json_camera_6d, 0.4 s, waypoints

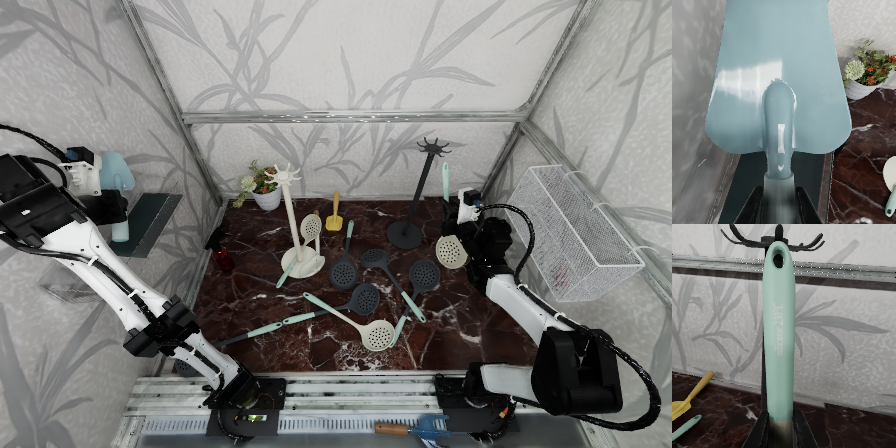R 320 -61 791, -23 -76 61, 97 -22 9, 15. L -482 -46 607, -18 -21 96, 98 -14 15, 20. Camera 869, -1 -64 -77
{"right": {"position": [0.320, -0.061, 0.791], "rotation": [-0.061, -0.612, -0.789, 0.971, -0.219, 0.095], "gripper": 0.015}, "left": {"position": [-0.482, -0.046, 0.607], "rotation": [-0.102, -0.968, -0.228, 0.979, -0.139, 0.150], "gripper": 0.020}}

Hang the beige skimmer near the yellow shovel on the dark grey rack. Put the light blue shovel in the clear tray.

{"right": {"position": [0.320, -0.061, 0.790], "rotation": [-0.061, -0.611, -0.789, 0.971, -0.219, 0.094], "gripper": 0.000}, "left": {"position": [-0.481, -0.052, 0.604], "rotation": [-0.077, -0.963, -0.257, 0.982, -0.118, 0.150], "gripper": 0.000}}
